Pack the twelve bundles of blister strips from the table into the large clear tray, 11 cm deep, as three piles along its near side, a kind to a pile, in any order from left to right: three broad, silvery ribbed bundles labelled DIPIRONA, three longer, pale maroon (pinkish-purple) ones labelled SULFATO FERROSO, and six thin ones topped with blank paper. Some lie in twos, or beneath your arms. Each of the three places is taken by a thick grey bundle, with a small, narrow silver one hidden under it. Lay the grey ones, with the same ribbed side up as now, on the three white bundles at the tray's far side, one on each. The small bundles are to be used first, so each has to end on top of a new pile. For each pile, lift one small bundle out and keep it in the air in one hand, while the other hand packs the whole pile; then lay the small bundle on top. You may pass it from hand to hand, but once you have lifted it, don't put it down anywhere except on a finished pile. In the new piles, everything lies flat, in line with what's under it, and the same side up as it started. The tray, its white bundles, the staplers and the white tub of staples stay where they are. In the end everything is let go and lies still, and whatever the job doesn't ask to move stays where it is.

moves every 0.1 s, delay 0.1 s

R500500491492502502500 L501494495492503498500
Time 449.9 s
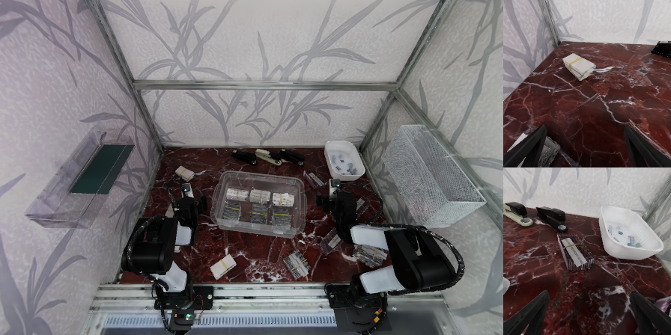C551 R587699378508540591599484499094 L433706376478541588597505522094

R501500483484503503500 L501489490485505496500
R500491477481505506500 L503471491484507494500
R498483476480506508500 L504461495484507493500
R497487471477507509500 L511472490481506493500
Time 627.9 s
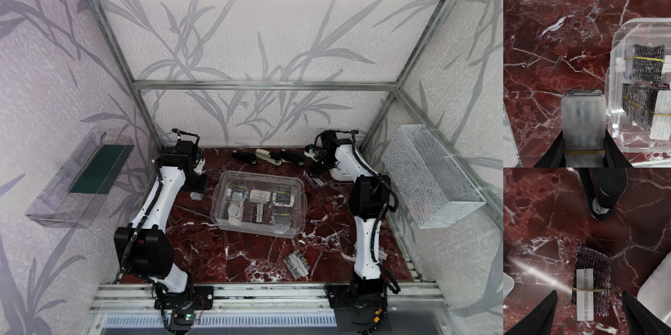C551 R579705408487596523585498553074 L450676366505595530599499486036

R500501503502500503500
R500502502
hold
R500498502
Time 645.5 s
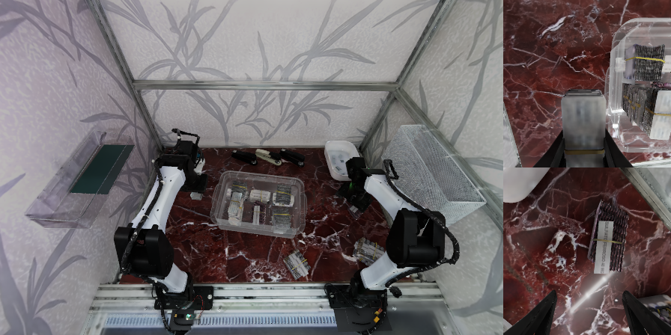C551 R607699363524596518569496427076 L450676366505595530599499486036

R520507502504503503500
R520506502504503503500
R514505503503502503500
R508509502502501503500
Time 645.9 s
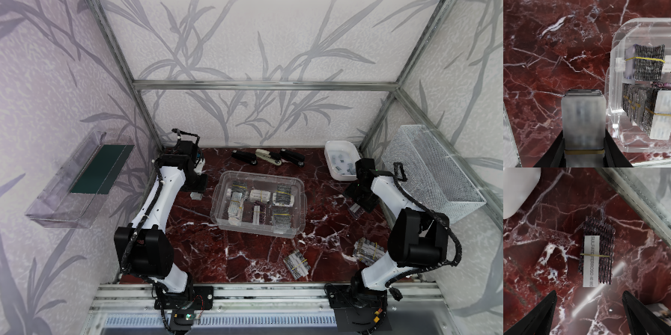C551 R615700363524595518566498425076 L450676366505595530599499486036

R505511501501501503500
R504512501502501503500
R504512499501501503500
R504512499501502503500
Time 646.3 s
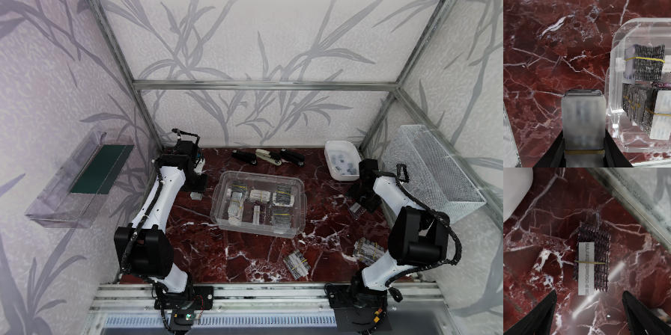C551 R617702363525595518565497424076 L450676366505595530599499486036

R503511500501501503500
R502511500502501503500
R500509499502501503500
R499507500502501503500
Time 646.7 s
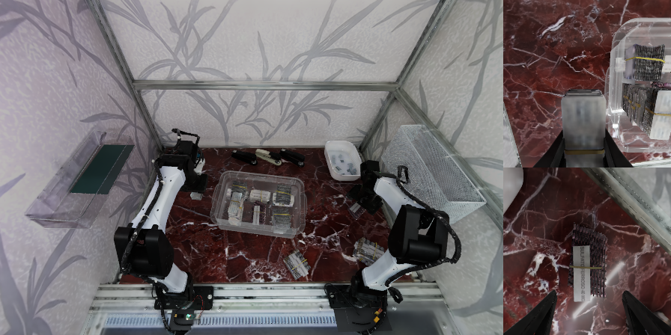C551 R619704363525595517564497423076 L450676366505595530599499486036

R498505501502500503500
R498505501502500503500
R498505500502500503500
R498505500502500503500
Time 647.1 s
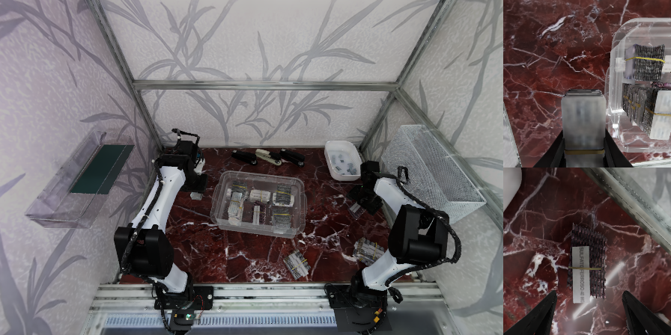C551 R619704363525595517564497423076 L450676366505595530599499486036

R498504500501500503500
R498501501
R499499502
hold
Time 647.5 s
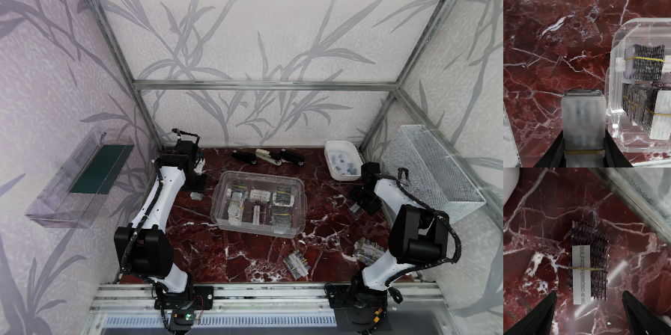C551 R619706363522596518564499423076 L450676366505595530599499486036

hold
hold
R502508503502502499500
R503516505503504499500
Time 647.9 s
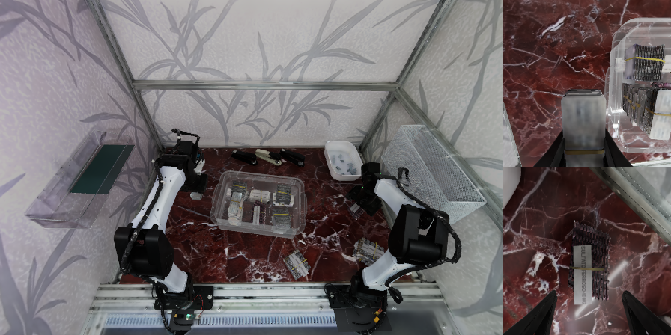C551 R619706363522596518564500423076 L450676366505595530599499486036

R503520506503505499500
R503520505501504499500
R503516504501503499500
R502513502
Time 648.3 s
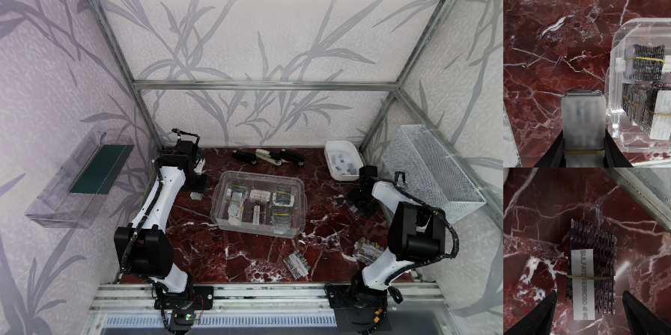C551 R619711364522596519562501422076 L450676366505595530599499486036

R502511500
R502511499499502499500
R501511498
R501512498
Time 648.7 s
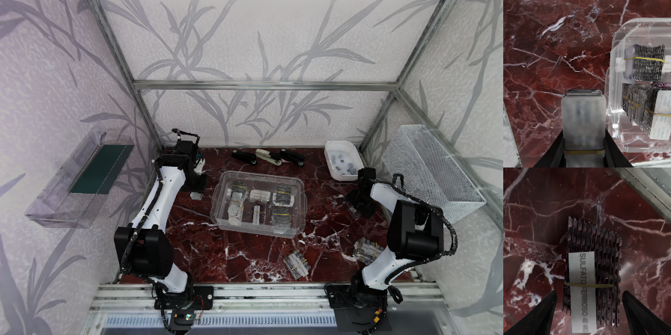C551 R619714364522596519562501422076 L450676366505595530599499486036

R501510497
R501507498
R502504499
R502503500
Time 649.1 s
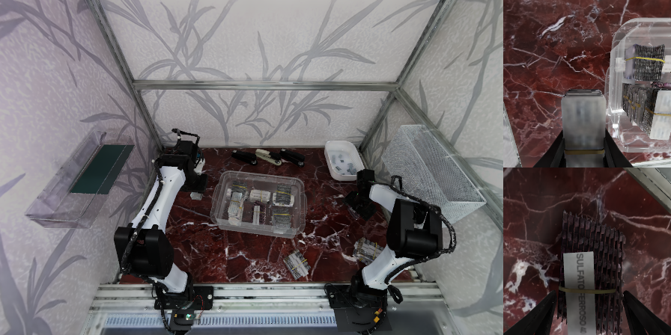C551 R619717363522596519562501422076 L450676366505595530599499486036

R501503499
R501503499
R501502498
R501501498
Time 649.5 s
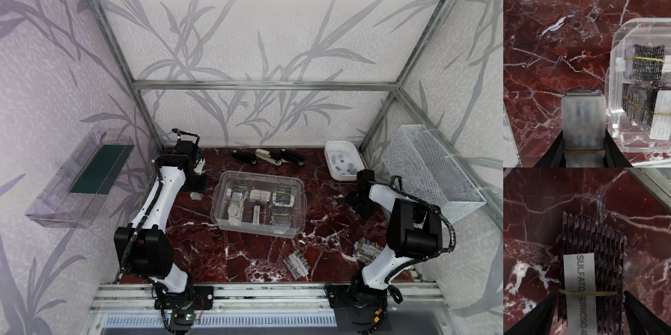C551 R619717364522596519561501421076 L450676366505595530599499486036

R501500499
hold
hold
hold
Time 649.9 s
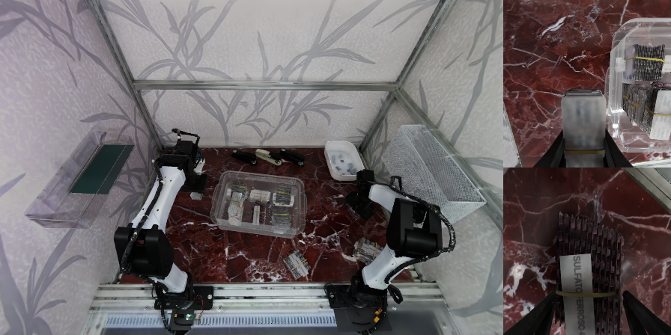C551 R619717363523596518561500420076 L450676366505595530599499486036

hold
hold
R500500500499500501460
R500500500499500501460
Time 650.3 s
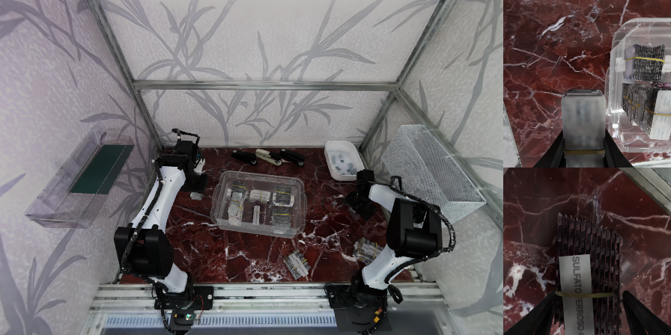C551 R619717363524596518560500420067 L450676366505595530599499486036

R500500500499500501460
R499500500500499501460
R499500501500499501460
R499499501500499501460
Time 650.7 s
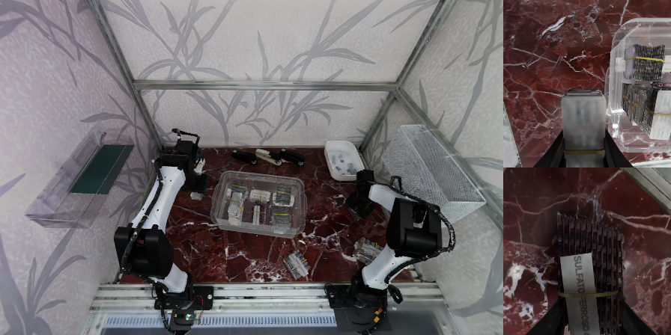C551 R619717363524596518560500420049 L450676366505595530599499486036

R499491498499499501490
R498483496498499501490
R499474499
R500466504502500500490
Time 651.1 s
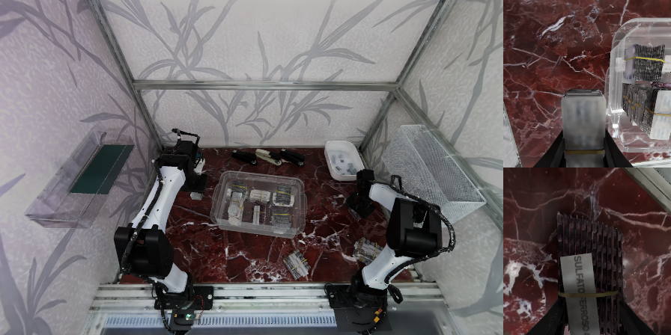C551 R619716362523596515561498420049 L450676366505595530599499486036

R500470506504500500490
R500478503504500500490
R500484501504500500490
R500486502505500499490
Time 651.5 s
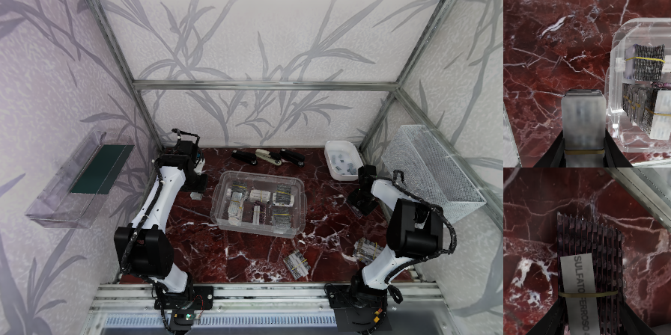C551 R619712362523597513561497420049 L450676366505595530599499486036

R500485504505500499490
R500485504505500499490
R500488504505500499490
R500492503503500500490
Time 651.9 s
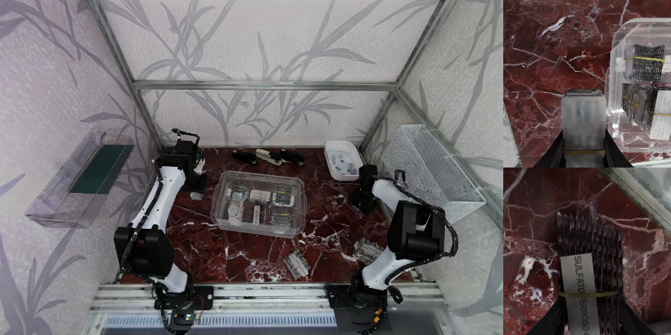C551 R619710363523596515561498420049 L450676366505595530599499486036

R500497503
R500500502
R500500502
R500500502
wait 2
